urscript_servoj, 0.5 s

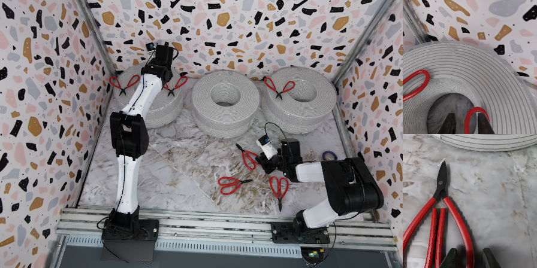R joints 8 91 22 19 -20 -21, 306 -199 15, 55 43 -71, 61 -79 0, 23. L joints -13 134 129 -39 -30 -25, 615 259 205, 72 35 -60, 44 -90 0, 21. Camera -147 48 931, 52 1 -85, 2 -100 0
servoj([0.1426, 1.5797, 0.3820, 0.3330, -0.3550, -0.3622]) # right
rq_move(191) # right
servoj([-0.2233, 2.3444, 2.2547, -0.6745, -0.5162, -0.4363]) # left
rq_move(196) # left

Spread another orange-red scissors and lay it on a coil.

servoj([0.1454, 1.5884, 0.3841, 0.3370, -0.3424, -0.3511]) # right
rq_move(194) # right
servoj([-0.2250, 2.3484, 2.2536, -0.6968, -0.5091, -0.4342]) # left
rq_move(195) # left
